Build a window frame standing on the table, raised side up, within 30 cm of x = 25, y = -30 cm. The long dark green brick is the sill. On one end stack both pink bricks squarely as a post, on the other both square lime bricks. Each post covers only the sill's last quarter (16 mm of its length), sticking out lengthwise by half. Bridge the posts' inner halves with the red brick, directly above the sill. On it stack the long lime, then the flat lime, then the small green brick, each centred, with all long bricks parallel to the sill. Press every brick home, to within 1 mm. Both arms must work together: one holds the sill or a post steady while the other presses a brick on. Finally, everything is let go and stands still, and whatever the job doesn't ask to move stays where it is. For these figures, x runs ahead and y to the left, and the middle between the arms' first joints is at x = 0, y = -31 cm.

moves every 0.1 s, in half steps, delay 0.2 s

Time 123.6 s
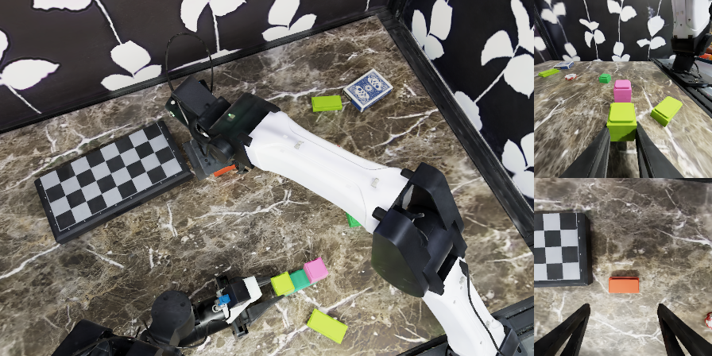C568 R478664335482592535591502542084 L506681272591513540540504408030

R499542506
R499544506
R499544506
R499538508
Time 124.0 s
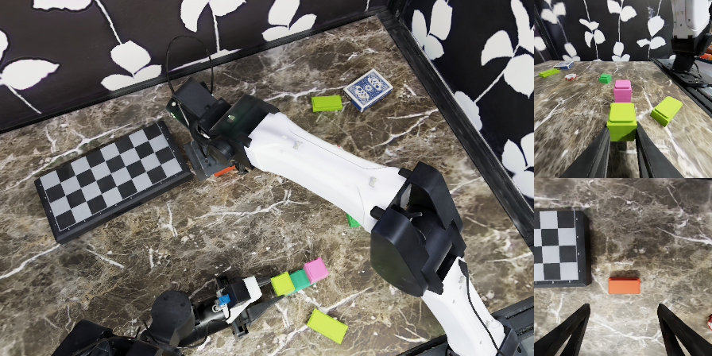C568 R478666335482592535590501543084 L506681272591513540540504408030

R499530508
R499524508
R499522506
R499522506
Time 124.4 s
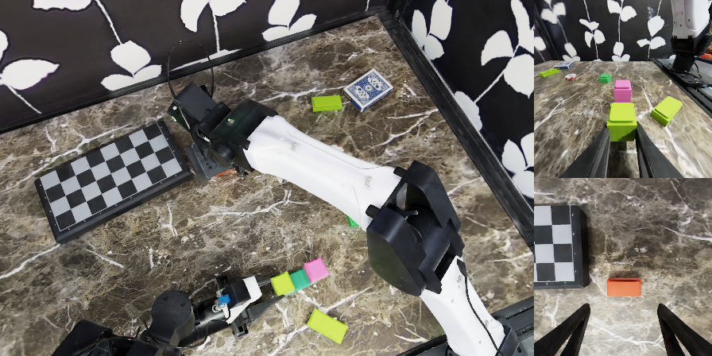C568 R478668335482592535590501543084 L506681272591513540540504408030

R499522506
R502522505
R503516503
R502508501
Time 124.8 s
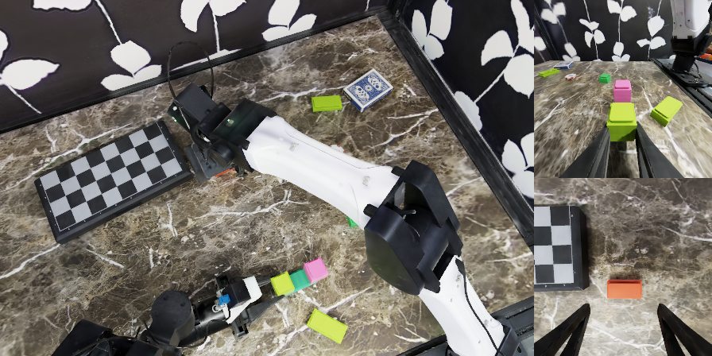C568 R477669335482592535590502543084 L506681272591513540540504408030

hold
R498496499
R498496499
hold
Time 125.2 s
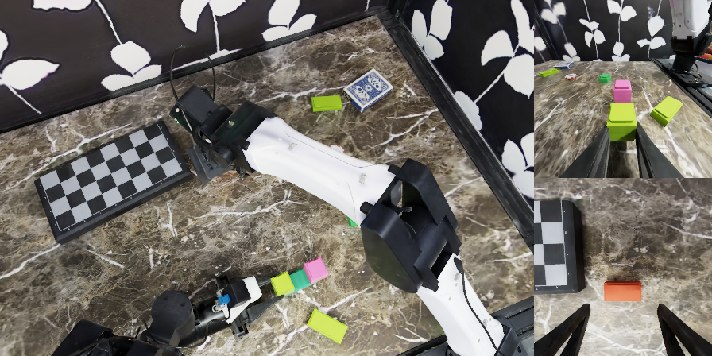C568 R478671336482592534591501542084 L506681272591513540540504408030

hold
R501496498
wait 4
R497514501
R497526503
R496534505
R493532506
R493534506
R496534505
